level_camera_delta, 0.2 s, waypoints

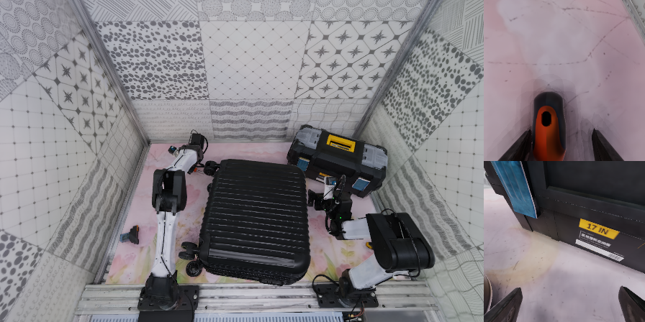R 348 829 490, -2 46 89, 100 1 2, 92. L -274 876 678, -44 81 38, 41 -20 89, 56. Camera 895, 0 78 62, 100 0 0

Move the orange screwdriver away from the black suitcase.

R500500500 L500501500500500500499
